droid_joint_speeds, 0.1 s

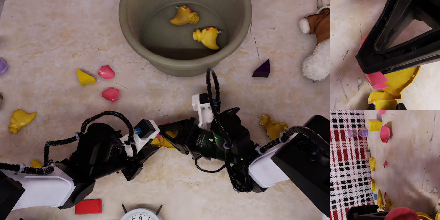R joints 43 112 31 63 -24 82, 270 40 69, 36 88 -30, -10 -28 -95, 8. L joints -35 90 16 37 15 12, 243 71 30, 45 -67 -59, -82 -57 2, 22. Camera -7 -1 850, 39 4 -92, 2 -100 -4

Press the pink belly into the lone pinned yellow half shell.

[0.00, -0.01, 0.01, -0.02, 0.00, 0.00, 0.97, 0.00, 0.00, 0.00, 0.00, 0.00, 0.00, 0.83]
